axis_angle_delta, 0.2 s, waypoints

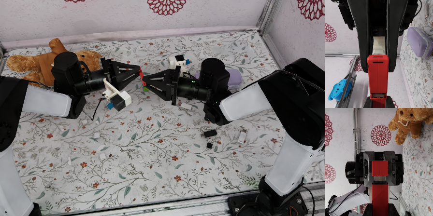R 332 -17 187, 33 94 -1, -1 -1 -100, 17. L 379 15 187, 20 -98 0, 0 0 -100, 16. Camera -117 -1 691, 57 -7 -82, -12 -99 0

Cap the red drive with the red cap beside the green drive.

right position: 0.7 -0.3 -0.2; rotation: 0.03 0.98 -0.18 0.5; gripper: 0.0
left position: -0.5 -0.4 -0.1; rotation: 0.03 0.01 -1.00 2.1; gripper: 0.0
